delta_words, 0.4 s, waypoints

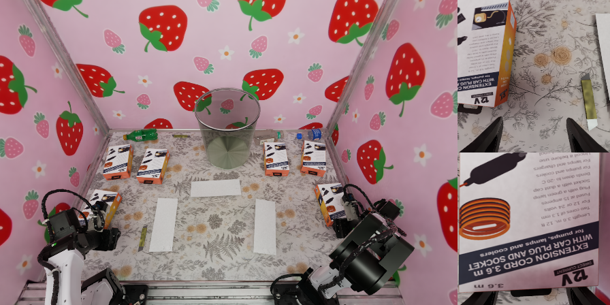R 437 854 342, 2 90 43, 100 -5 7, 73. L -422 804 295, 0 86 52, 100 4 -7, 72. Camera 885, 0 77 63, 100 0 0

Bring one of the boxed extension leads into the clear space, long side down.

R tipaway 0 close 1 L left 112 down 5 near 12 tipaway 3 cw 5 tipright 3 open 1
